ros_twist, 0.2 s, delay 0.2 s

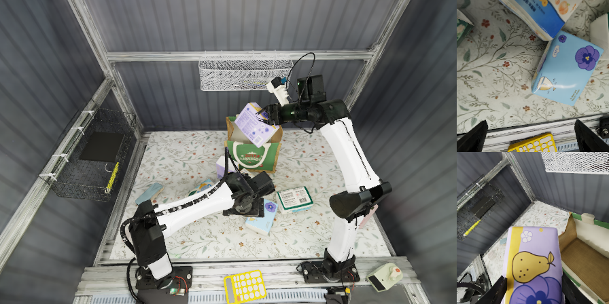R 429 -60 403, 44 77 -46, 65 -63 -43, 47. L 184 5 159, 19 -11 -98, -11 -99 9, 90. Camera -124 68 881, 63 -1 -77, -3 -100 -1

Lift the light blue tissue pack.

right_twist: {linear: {x: 0.004, y: 0.024, z: -0.027}, angular: {x: -0.09, y: 0.01, z: 0.00}}
right_gripper: {position: 0.002}
left_twist: {linear: {x: -0.029, y: -0.019, z: -0.042}, angular: {x: 0.11, y: 0.05, z: -0.11}}
left_gripper: {position: 0.090}
